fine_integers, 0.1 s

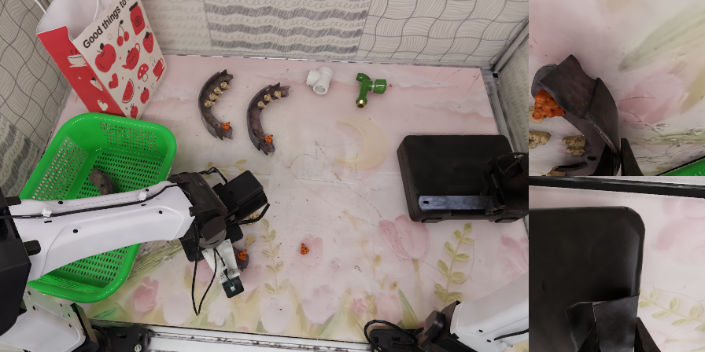R 262 -459 69, -5 1 -100, -100 0 5, 25. L 193 92 35, 11 9 -99, -45 89 4, 6. Camera -3 -23 711, 45 2 -89, 1 -100 -2
26186,-45926,6926,21990,-22103,-662,2537,19279,9239,3507,-6930,29323,1008,604

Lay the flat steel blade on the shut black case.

27045,-46136,6716,22238,-22165,-36,0,20295,8871,3305,-6530,29171,581,0
